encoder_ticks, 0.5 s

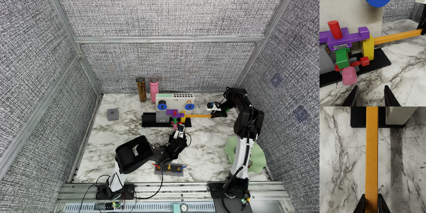R joints -11 137 122 -81 -30 -102, 450 -310 75, 1 50 -87, 100 -2 0, 16. L joints -62 116 50 42 -39 -15, 318 -69 84, 89 -34 -30, -36 -93 0, 37. Camera -118 64 887, 63 0 -78, -1 -100 -1
1918,3610,3431,1128,1709,887,16,1345,3365,2621,2529,1604,1877,37

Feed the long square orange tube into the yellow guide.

1953,3593,3405,1161,1705,934,0,1345,3365,2621,2529,1604,1877,38
